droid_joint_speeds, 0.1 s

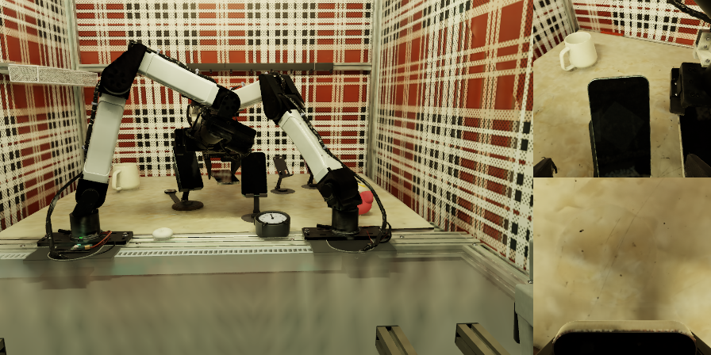R joints 40 135 122 -63 4 23, 407 19 73, 23 10 -97, 28 -96 -3, 71. L joints -74 106 81 -90 -68 -115, 232 78 190, 83 43 -35, 45 -89 -4, 89. Camera -896 -86 338, 98 -4 -21, -4 -100 -1

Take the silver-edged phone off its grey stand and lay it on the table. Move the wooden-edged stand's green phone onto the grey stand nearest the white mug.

[0.01, 0.08, 0.07, 0.00, -0.01, 0.02, 0.38, 0.00, 0.00, 0.00, 0.00, 0.00, 0.00, 0.00]
